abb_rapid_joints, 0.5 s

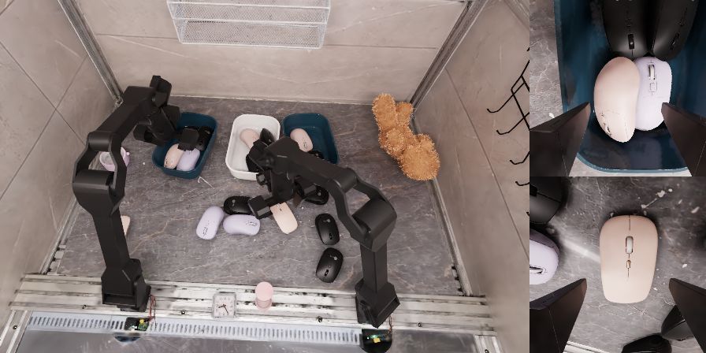R joints 42 116 89 -72 -2 11, 252 -75 47, -14 -9 -99, 50 -87 0, 78. L joints -3 120 103 -63 2 8, 441 279 82, 16 -4 -99, -19 -98 1, 68. Camera -111 -24 821, 52 1 -85, 4 -100 2
T_ROB_R: MoveAbsJ [41.7,116.2,89.0,-72.4,-1.5,11.3], vmax, fine, tool0;
T_ROB_R: g_MoveTo 77.7;
T_ROB_L: MoveAbsJ [-2.7,119.9,102.7,-63.4,1.7,8.1], vmax, fine, tool0;
T_ROB_L: g_MoveTo 68.4;

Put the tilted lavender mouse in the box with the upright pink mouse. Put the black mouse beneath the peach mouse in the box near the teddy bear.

T_ROB_R: MoveAbsJ [41.7,115.4,91.4,-75.9,-1.5,11.3], vmax, fine, tool0;
T_ROB_R: g_MoveTo 76.6;
T_ROB_L: MoveAbsJ [-2.7,119.8,104.9,-65.6,1.7,8.1], vmax, fine, tool0;
T_ROB_L: g_MoveTo 68.5;
